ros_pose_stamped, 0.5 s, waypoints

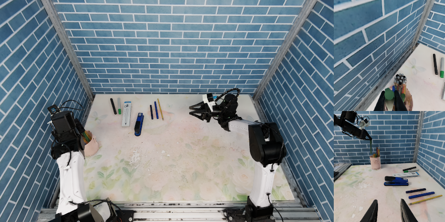R 446 -71 213, 6 100 0, 100 -6 0, 30. L 317 494 265, 68 57 -47, 64 -77 1, 12. Camera -120 73 888, 64 -2 -77, -1 -100 1
right_pose: {position: {x: 0.4460, y: -0.0710, z: 0.2132}, orientation: {x: -0.516, y: -0.485, z: -0.513, w: 0.486}}
right_gripper: {position: 0.0300}
left_pose: {position: {x: 0.3173, y: 0.4944, z: 0.2651}, orientation: {x: -0.804, y: -0.295, z: -0.486, w: 0.173}}
left_gripper: {position: 0.0122}

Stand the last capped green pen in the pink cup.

right_pose: {position: {x: 0.4461, y: -0.0710, z: 0.2133}, orientation: {x: -0.515, y: -0.485, z: -0.513, w: 0.485}}
right_gripper: {position: 0.0304}
left_pose: {position: {x: 0.3321, y: 0.4867, z: 0.1895}, orientation: {x: -0.812, y: -0.217, z: -0.524, w: 0.137}}
left_gripper: {position: 0.0000}
